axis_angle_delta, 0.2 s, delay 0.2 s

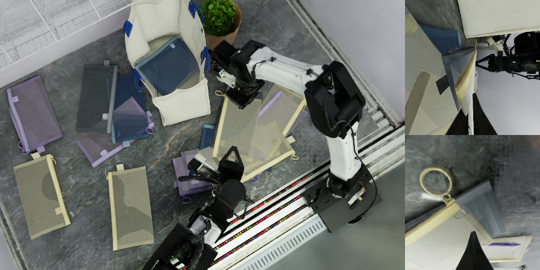R 355 -210 26, -11 -4 -99, 27 -96 1, 0. L 231 -90 61, 68 -64 -36, 25 -25 93, 7. Camera 102 87 1010, 22 -13 -97, -51 -86 0

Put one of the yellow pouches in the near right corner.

right position: -0.4 0.2 -0.9; rotation: 0.16 0.96 0.22 1.8
left position: 0.0 -0.1 0.5; rotation: -0.76 -0.52 -0.38 1.3; gripper: 0.0
